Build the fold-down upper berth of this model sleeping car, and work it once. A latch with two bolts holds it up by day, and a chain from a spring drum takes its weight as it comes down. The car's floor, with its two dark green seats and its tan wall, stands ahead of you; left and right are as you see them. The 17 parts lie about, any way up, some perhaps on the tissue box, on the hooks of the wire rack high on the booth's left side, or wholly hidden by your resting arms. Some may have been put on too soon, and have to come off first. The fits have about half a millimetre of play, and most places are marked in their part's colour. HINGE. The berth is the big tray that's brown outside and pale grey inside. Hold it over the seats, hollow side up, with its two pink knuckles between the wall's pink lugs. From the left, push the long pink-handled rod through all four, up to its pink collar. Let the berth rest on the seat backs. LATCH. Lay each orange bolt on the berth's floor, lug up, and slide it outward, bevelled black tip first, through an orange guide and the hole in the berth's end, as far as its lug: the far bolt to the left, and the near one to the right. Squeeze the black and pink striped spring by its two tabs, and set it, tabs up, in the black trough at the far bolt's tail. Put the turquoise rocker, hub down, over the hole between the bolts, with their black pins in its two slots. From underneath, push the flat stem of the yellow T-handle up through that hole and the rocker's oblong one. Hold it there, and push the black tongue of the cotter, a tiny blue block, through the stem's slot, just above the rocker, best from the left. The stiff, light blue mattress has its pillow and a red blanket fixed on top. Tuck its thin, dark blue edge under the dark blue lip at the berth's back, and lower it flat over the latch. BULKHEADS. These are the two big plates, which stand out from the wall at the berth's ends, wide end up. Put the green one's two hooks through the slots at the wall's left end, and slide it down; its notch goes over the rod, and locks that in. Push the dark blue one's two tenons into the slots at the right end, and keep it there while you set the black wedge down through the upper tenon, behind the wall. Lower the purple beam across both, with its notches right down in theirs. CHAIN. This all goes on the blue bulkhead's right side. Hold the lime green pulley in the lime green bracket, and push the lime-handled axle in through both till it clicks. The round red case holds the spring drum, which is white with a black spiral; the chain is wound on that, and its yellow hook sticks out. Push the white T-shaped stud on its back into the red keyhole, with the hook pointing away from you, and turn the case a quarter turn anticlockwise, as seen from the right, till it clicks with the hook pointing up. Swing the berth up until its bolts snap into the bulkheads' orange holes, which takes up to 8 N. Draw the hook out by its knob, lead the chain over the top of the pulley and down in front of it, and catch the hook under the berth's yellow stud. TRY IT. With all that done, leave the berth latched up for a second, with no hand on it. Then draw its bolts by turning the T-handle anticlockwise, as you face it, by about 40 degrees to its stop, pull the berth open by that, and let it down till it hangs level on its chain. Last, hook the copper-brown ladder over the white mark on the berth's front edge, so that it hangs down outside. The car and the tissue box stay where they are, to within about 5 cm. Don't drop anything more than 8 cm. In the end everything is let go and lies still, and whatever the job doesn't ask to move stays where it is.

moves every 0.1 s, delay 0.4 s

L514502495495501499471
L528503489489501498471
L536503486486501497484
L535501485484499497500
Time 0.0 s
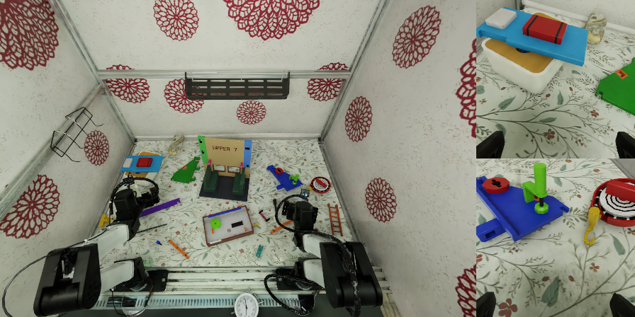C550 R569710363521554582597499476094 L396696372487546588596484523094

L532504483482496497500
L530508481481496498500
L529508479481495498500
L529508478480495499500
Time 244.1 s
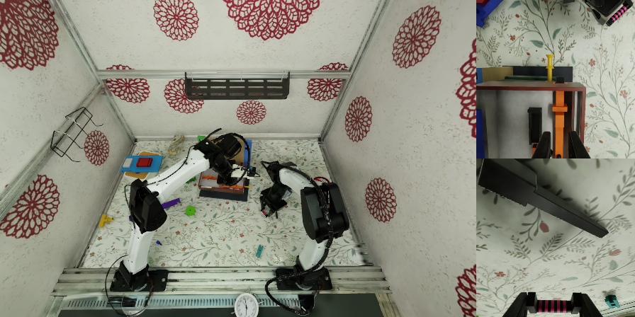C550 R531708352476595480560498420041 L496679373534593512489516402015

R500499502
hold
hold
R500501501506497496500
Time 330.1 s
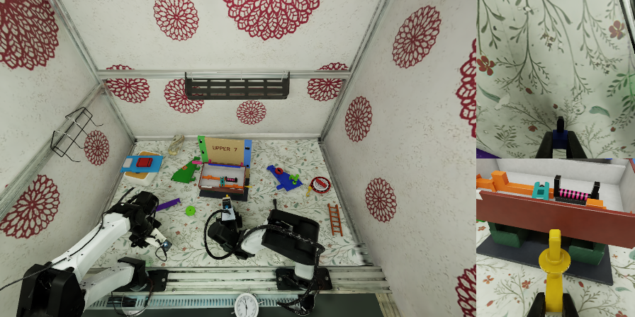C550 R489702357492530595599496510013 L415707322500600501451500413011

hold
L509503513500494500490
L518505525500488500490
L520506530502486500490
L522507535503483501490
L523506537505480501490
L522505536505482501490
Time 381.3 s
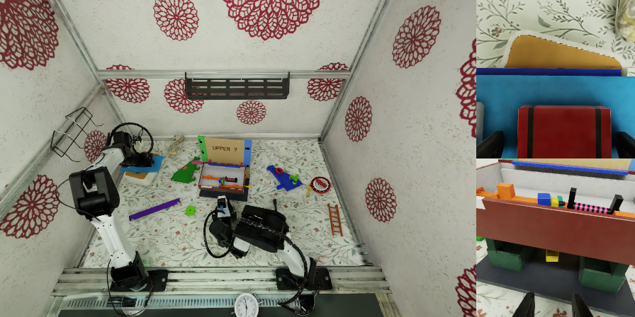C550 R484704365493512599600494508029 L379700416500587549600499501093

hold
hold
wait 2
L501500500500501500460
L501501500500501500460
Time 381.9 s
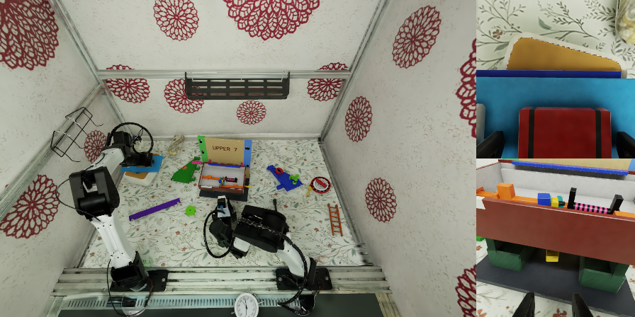C550 R484704365493512599600494508029 L379700416500587550600499501093

L500501499500500500460
L500501499500500500460
L500501499500500500460
L500501499500500500460
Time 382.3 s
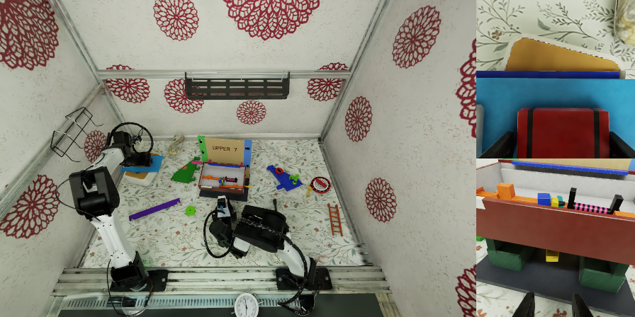C550 R484704365493512599600494508029 L379700416501586550600499501072

hold
hold
hold
hold
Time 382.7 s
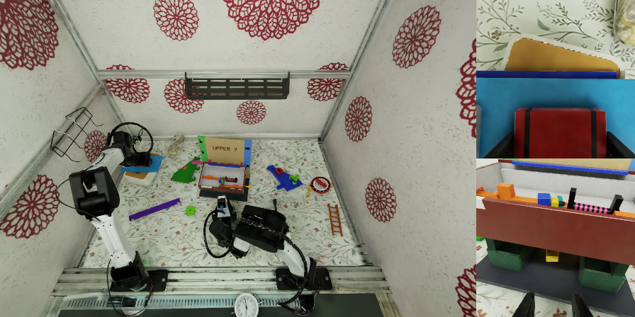C550 R484704365493512599600494508029 L379700416501586550600499501070

L500490499
L500478498
L501467498
L500457500
L500462500
L500473498
L501483495
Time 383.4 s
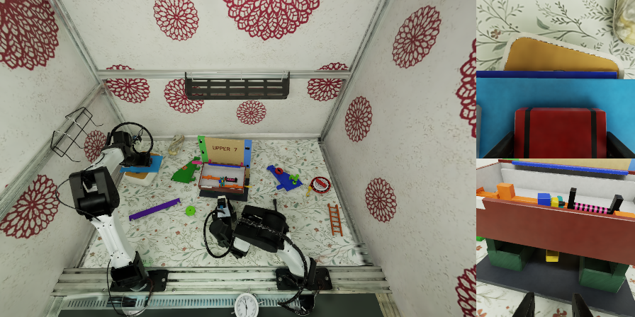C550 R484704365493512599600494508029 L379699416501587549600498501070

L501484497
L500482499
L500482500
L500482501503500501490
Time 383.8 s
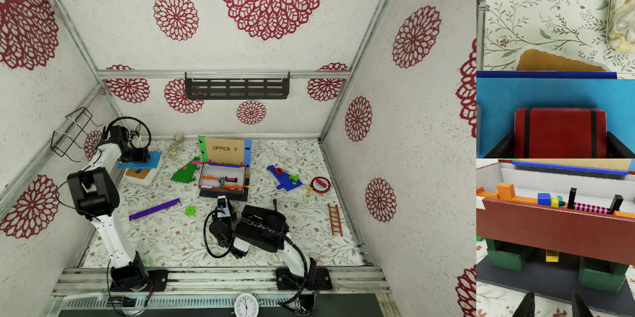C550 R484704365493512599600494508029 L379693417501587549600498501070

L500484501503500501490
L500488501
L500494501
hold
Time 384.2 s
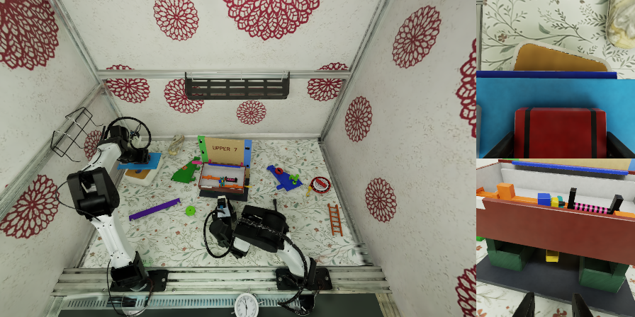C550 R484704365493512599600494508029 L379693416501588548600498501070

L500503500
L500503500
L500503500
L500503500
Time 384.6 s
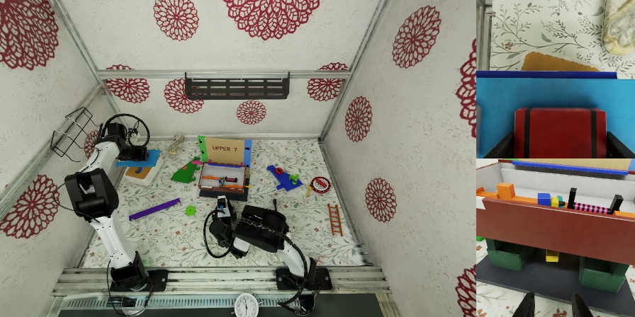C550 R484704365493512599600494508029 L379688416500586551600499501070

L500503500
L500503500
L500503500
L500503500
L500503500
L500503500
L500503500
L500502500
L500502500
L500502500
R510497489497499500500 L512496495
R519494478494498499500 L525489490499501501490
R528492468491497499500 L536483484
R520494476493498500500 L528481486
R525499482490499498500 L525477485
R533504485487498495500 L524479483500498502490
R544502482484498493500 L529483478499498503490
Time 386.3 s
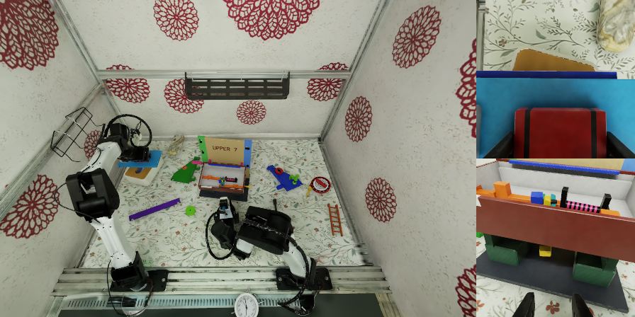C550 R487703362492515599599494509029 L383689415501587549600498500070

R546498487484497494500 L536483476498499503490
R549502495482497492500 L538482476499499503490
R552508499480497489500 L535482476499498503490
R537515496484496489500 L519489481498497502490
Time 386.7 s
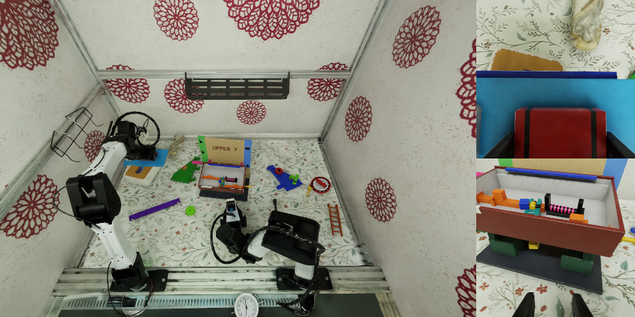C550 R494697355488522597599497513029 L393682412502586551600499498070

R534516496483495489500 L518490481498497502490
R537518499482494487500 L521491480498497503490
R546511504481494488500 L529489477498497503490
R546504501481493490500 L537486475499499503490
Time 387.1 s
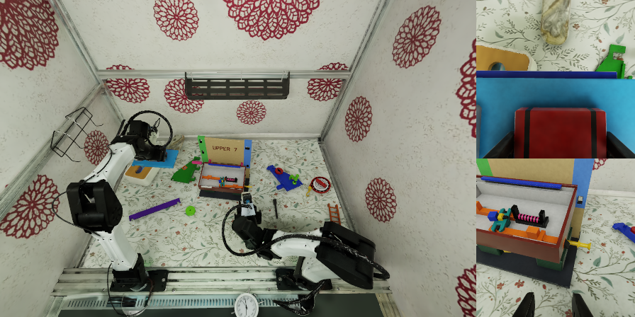C550 R507689355486532594599501514029 L408677407502586551600500495070

R540503497479490490500 L535486475499498503490
R536501495479489491500 L531489475498497504490
R521505492483489492500 L529491475498496504490
R507511489487490494500 L530491476498496504490
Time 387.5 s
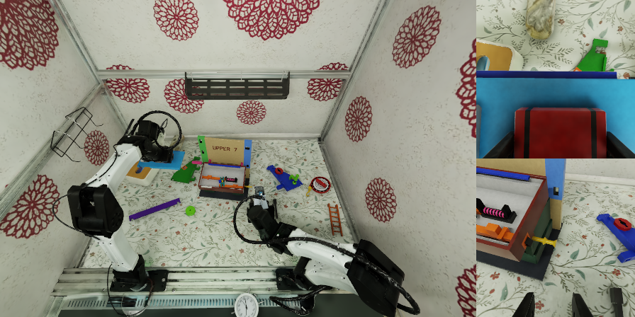C550 R520688358487544589599499515029 L418674402502587550600501494070

R497515488490491495500 L529487478499496504490
R497510491494494497500 L528484479500496504490
R498505495497496498500 L528481481501496504490
R499503497498498498500 L527484481501496504490
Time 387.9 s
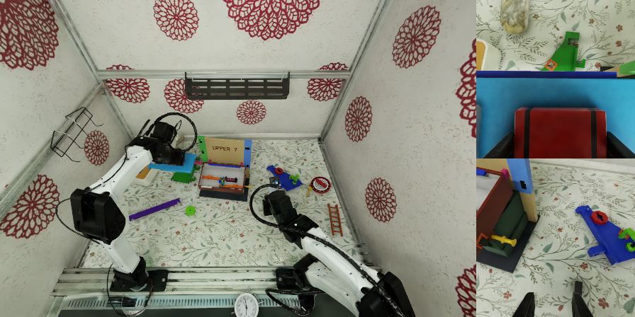C550 R533685360487557581598497518029 L432672396502587549600503491070

R500501498 L528488481500496504490
L528492481500496504490
L529495482499496505490
R500498501 L530500483498496506490
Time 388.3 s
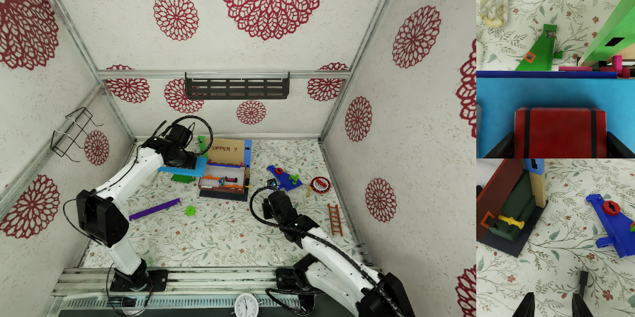C550 R532688358484562577597496524029 L445668389501588548599504490070

R500498501 L530502484498496506490
L526503484498495507490
L526503483498495507490
L526503484499495507490
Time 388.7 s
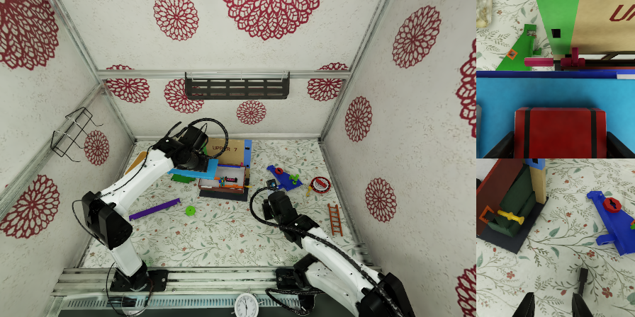C550 R532688357484563576597495525029 L459664383502587549599504488070

L515504488499496506490
L511506489499496507490
L510506490499496507490
L507504495500496507490
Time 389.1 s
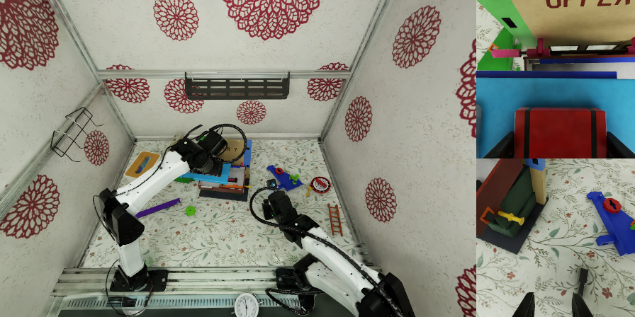C550 R532688357484563576597495525029 L472663378502588548599505488070

L507511498500497507490
L504516501500497507490
L501516504500497507490
L499515506501498506490
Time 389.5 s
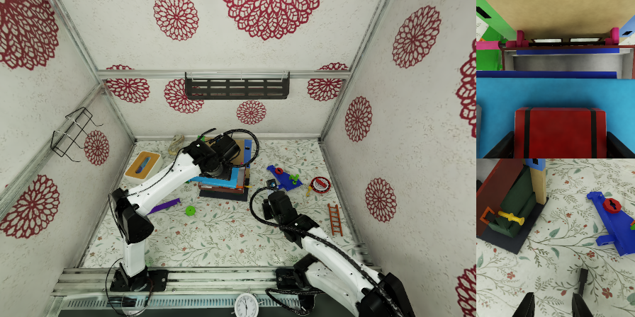C550 R532688357484563576597495525029 L480664374501588547599506488070

L498512508502498505490
L496511509502498504490
L495514509502498505490
L493517509501498506490
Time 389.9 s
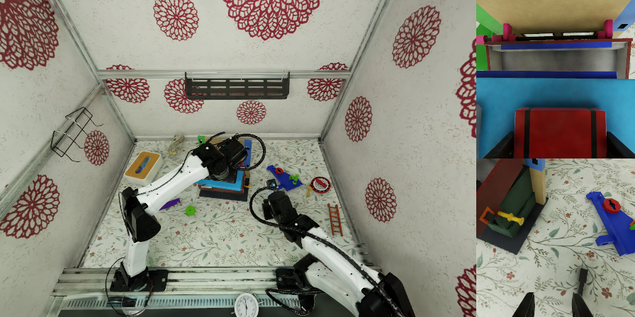C550 R532688357484563576597494524029 L484667373498589545599508489070

L493517509501498506490
L493517510501499506490
L493515508500499506490
L492513507500499506490
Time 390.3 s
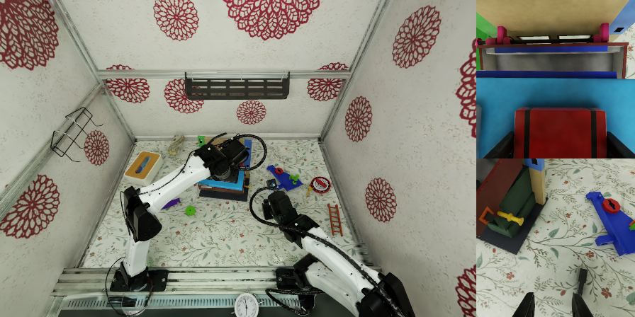C550 R532688357485563576597494524029 L485669374499588547599507489070

L491511507500498506490
L490510506500498506490
L490510506500498506490
L490510506500498507490
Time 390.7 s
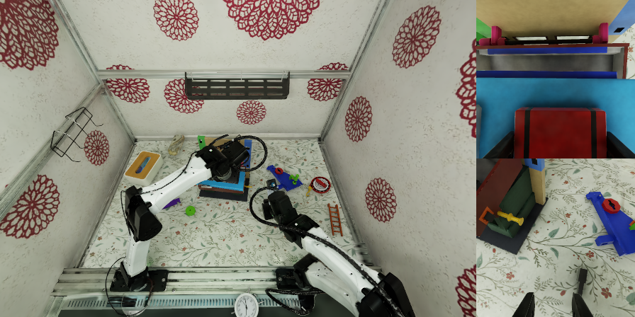C550 R532688357485563576597494524029 L486671375500588547599506489070

L491509505500499506490
L492506503500499505490
L494501500500500503490
L496500499
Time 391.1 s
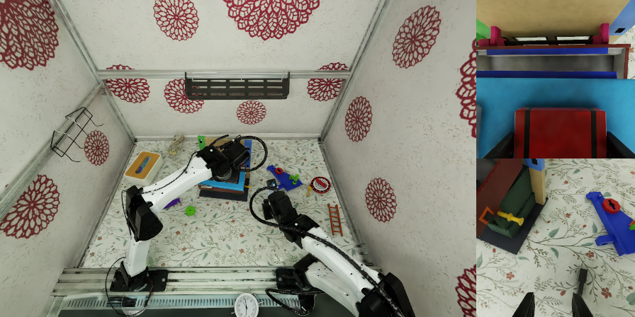C550 R532688357485563576597494524029 L486671376499588547599507489070

L498500498
L499500498
L499498499
hold
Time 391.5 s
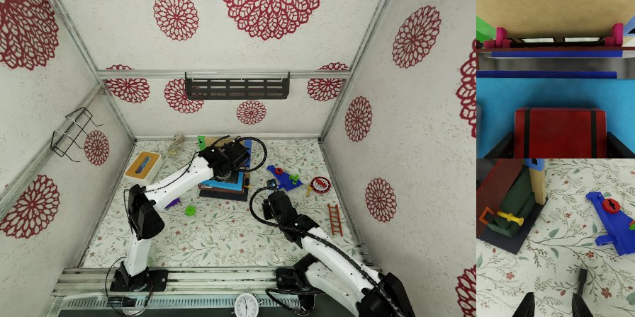C550 R532688357485563576597494524029 L484673377495588547599511490070

hold
hold
hold
hold
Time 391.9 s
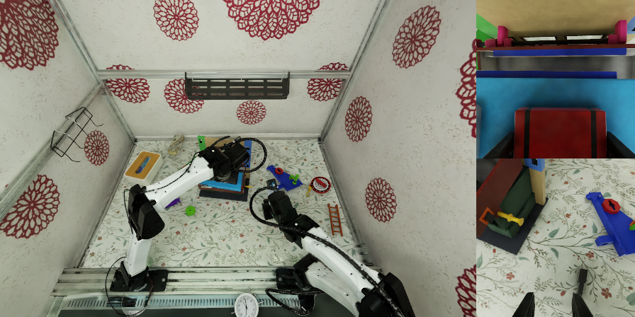C550 R532688357484563576597494524029 L484674377494588547599512490070

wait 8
L501503500
L501508501
L501511502
L503511503502500498490
L507505504503500497490
L510501504503500496490
L512497503503500496490
L513497502502500497490
L511498501501500495490
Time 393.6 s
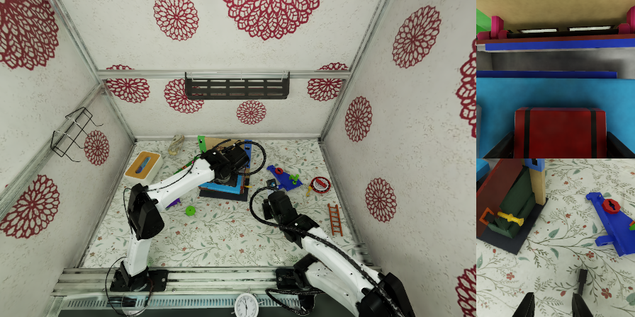C550 R532688357484563576597494524029 L483679376492589545599514490070

L509500503501501493490
L508503502500501492490
L507503501500502490490
L505500503500501489490
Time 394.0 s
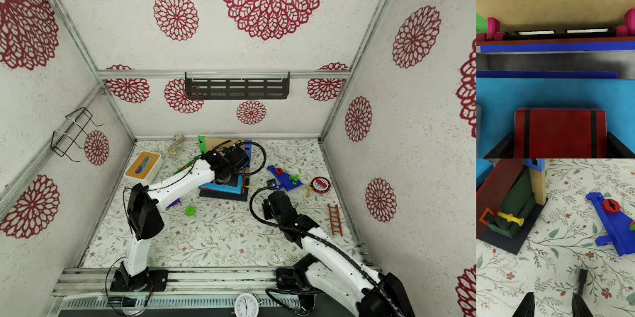C550 R532688357484563576597494524029 L484679377493588546599513490070

L505499503500502489490
L507498506502502491490
L508499507502502493490
L508500509503502495490
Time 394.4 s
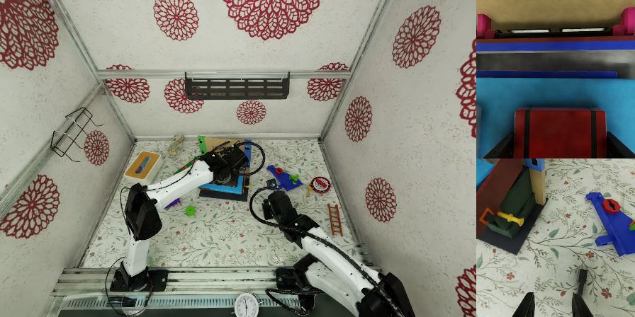C550 R532688357484563576597494524029 L484681377498589546599508490070

L507501510503502495490
L507501507502502496490
L507501505501501496490
L507502503500501497490
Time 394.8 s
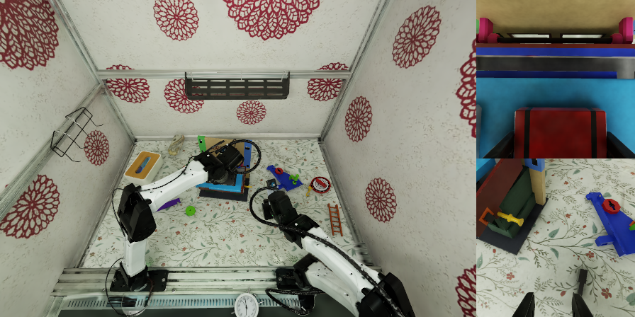C550 R532688357484563576597494524029 L484680379503588548599502490070

L507502502
L507502502
L507502502
L506502502
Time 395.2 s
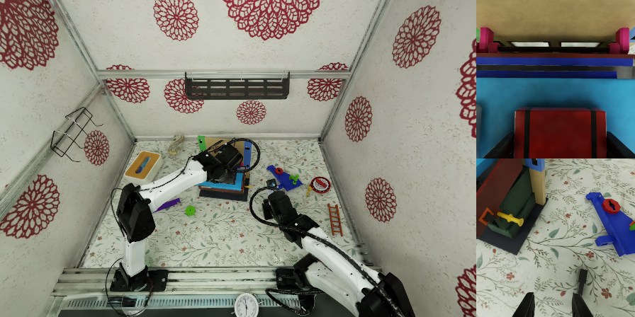C550 R532688357484563576597494524029 L484679380504587549599501489070

L506503501
L505503501
L503503500
L503503500
L502503499
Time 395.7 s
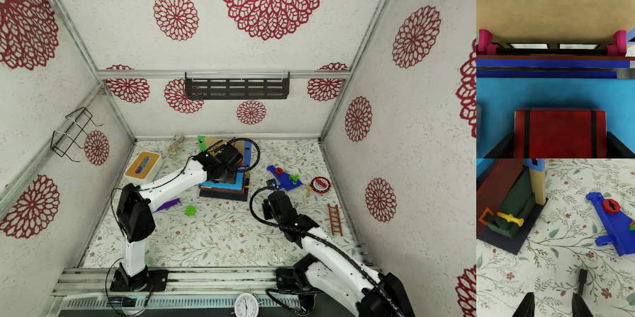C550 R532688357484563576597494524029 L484679381505587550599500489070

L502503499
L502503499
L502503500
L502503500
L502503499
L501503499
L501503499
L501503499
L501503499
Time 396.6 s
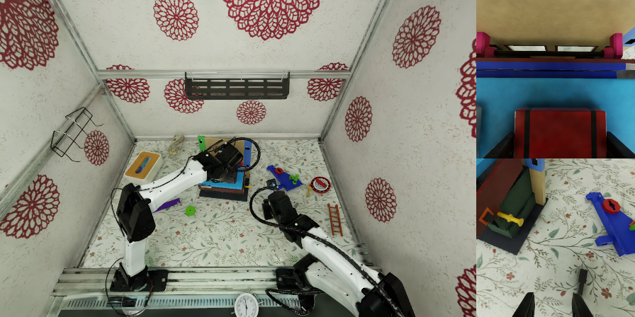C550 R532688357484563576597494524029 L485679381506586550599499489070

L501503499
L501503499
L501503499
L501503499
L501502497499500502490
L501501496498500504490
L499499494498499506490
L497489495501499507490
L497488494502499506490
L497488495503499504490
L498489494503500503490
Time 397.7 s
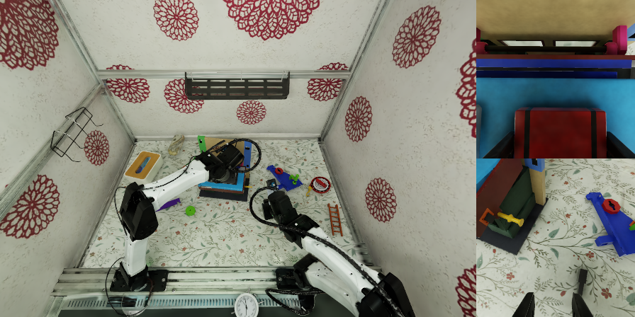C550 R532688357484563576597494524029 L486682381505588547599500489070

L499490495503500503490
L500490495503500503490
L500490495503500503490
L500490495503500503490
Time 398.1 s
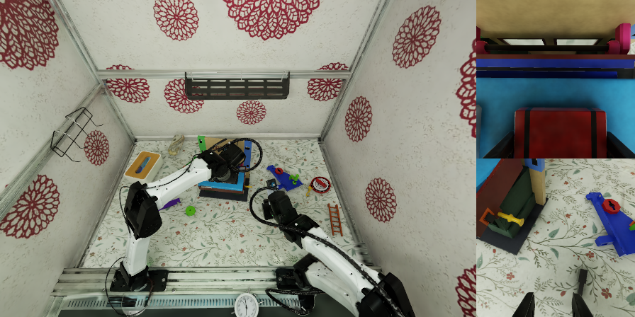C550 R532688357484563576597494524029 L486682381503589545599502489070

L500490495503500503490
L500490495504500503490
L500491496503500502490
L500492498
L500492499
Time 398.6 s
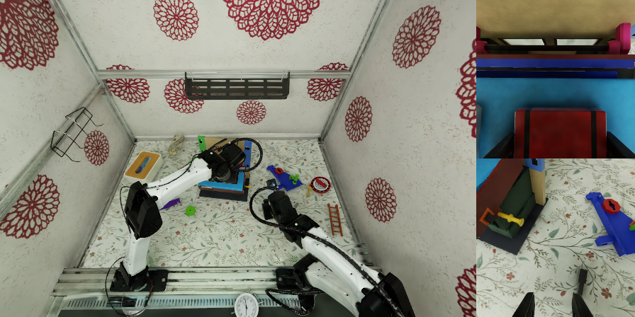C550 R532688357484563576597494524029 L486682381503589545599503489070

L500492500
L500493500
L501493501
L501493501
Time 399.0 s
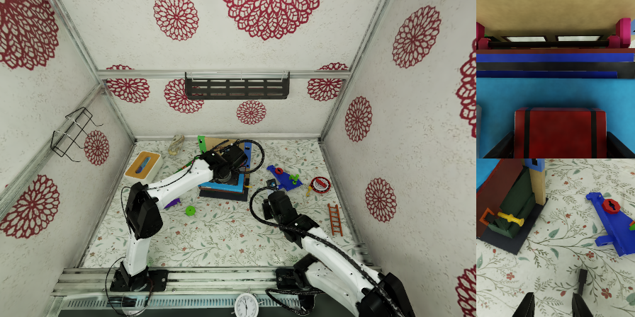C550 R532688357484563576597494524029 L486681380500589546599506489070

L501493501
L501494501
L501494502
L500494502
L501494502
L501495502
L501497502
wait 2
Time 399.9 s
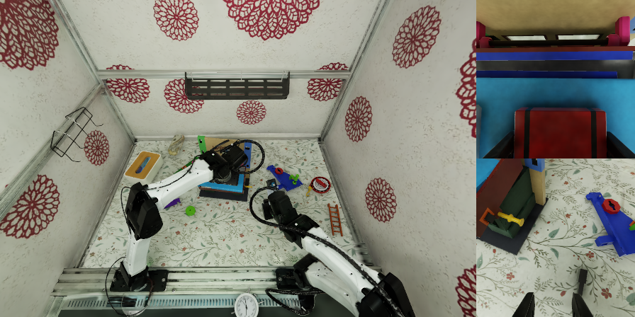C550 R532688357484563576597494524029 L486680379500589546599506489070

hold
hold
hold
hold
hold
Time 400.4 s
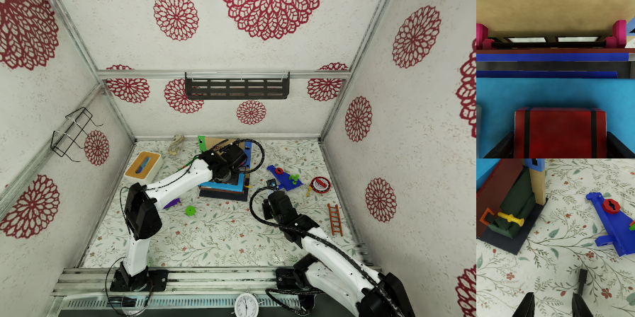C550 R532688357484563576597494524029 L486680379500588547599506489070

hold
hold
hold
hold
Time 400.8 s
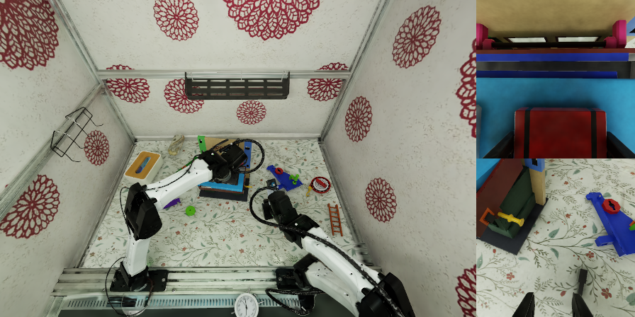C550 R532688357484563576597494524029 L486680379500588547599506489070

hold
hold
L500500501501500498490
hold
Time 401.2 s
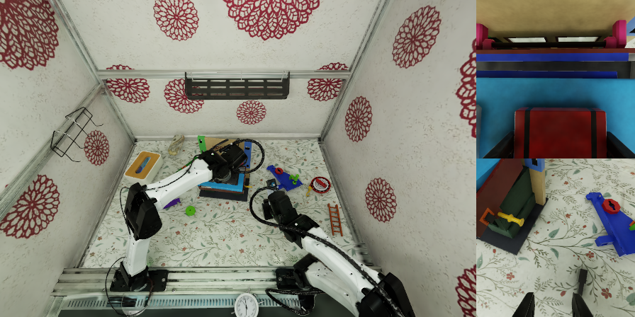C550 R532688357484563576597494524029 L486680379500588547599506489070

L500501501501500497490
L500503499500501497490
L499506498499501497490
L499506498498501497490
L499506498498501497490
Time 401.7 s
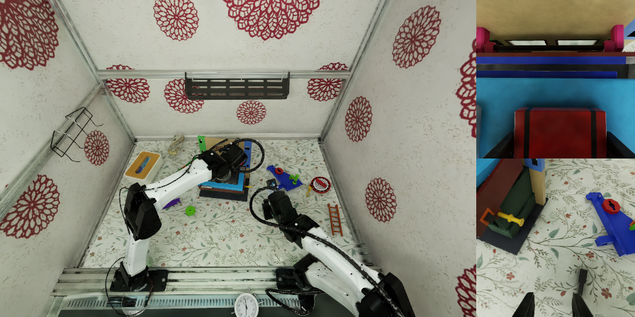C550 R532688357484563576597494524029 L486679380501587548599505489070

L499505498498501497490
L499504499
L500504500499501499490
L500504501
